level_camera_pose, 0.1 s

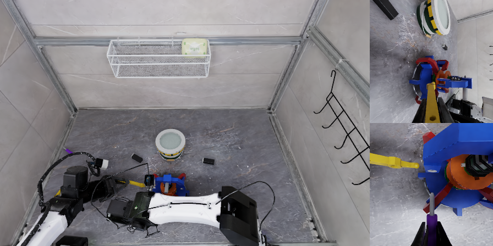R -118 779 267, -1 88 48, 100 1 1, 12. L -225 753 346, 72 49 49, 55 -84 2, 10. Camera 885, 0 76 65, 100 0 0
R471695317499588548600501501012 L444688336572549549555416502010

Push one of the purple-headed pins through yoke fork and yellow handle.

R471695317500588548600500501000 L445688337573548549555416501000
